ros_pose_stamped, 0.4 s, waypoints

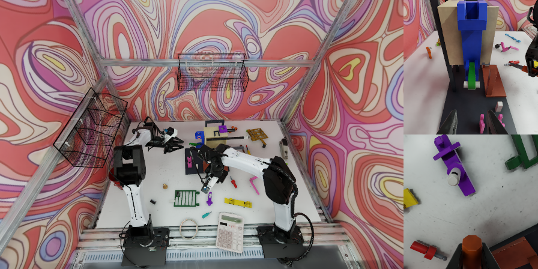R 242 -17 74, -4 2 -100, 57 82 -1, 17. L 413 160 163, 6 -96 -28, -100 -6 -1, 31. Camera -123 65 890, 64 -2 -77, -2 -100 1
right_pose: {position: {x: 0.2417, y: -0.0167, z: 0.0741}, orientation: {x: -0.297, y: -0.954, z: -0.003, w: 0.024}}
right_gripper: {position: 0.0172}
left_pose: {position: {x: 0.4129, y: 0.1602, z: 0.1632}, orientation: {x: 0.580, y: -0.550, z: 0.439, w: 0.411}}
left_gripper: {position: 0.0308}

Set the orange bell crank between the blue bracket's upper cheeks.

right_pose: {position: {x: 0.2398, y: -0.0041, z: 0.0424}, orientation: {x: -0.166, y: -0.986, z: -0.008, w: 0.005}}
right_gripper: {position: 0.0000}
left_pose: {position: {x: 0.4128, y: 0.1602, z: 0.1632}, orientation: {x: 0.580, y: -0.550, z: 0.439, w: 0.412}}
left_gripper: {position: 0.0321}
